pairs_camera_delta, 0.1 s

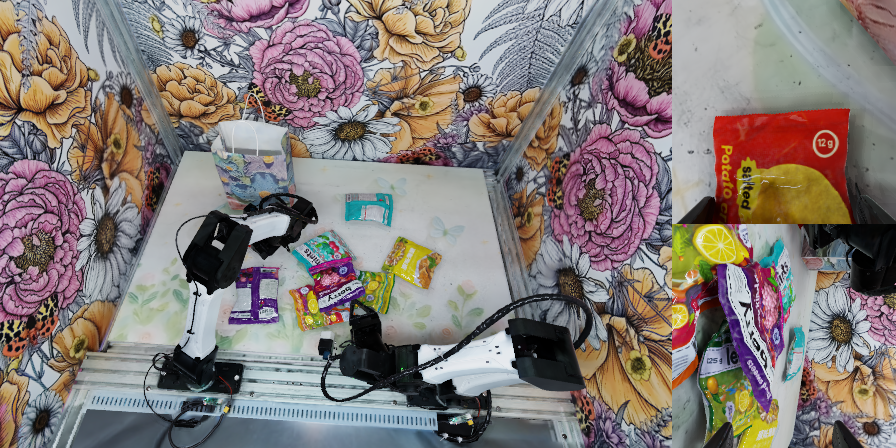R 50 215 897, -28 -55 79, -9 -80 -59, 54. L -222 45 1113, -56 13 82, 57 -66 49, 78. Camera 980, 3 -56 -83

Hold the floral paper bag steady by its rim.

R: rotation rx=+0.1 ry=+0.0 rz=+0.1 grip=-1 | L: position x=+10 y=+4 z=-12 rotation rx=+2.0 ry=-0.6 rz=+0.9 grip=-1
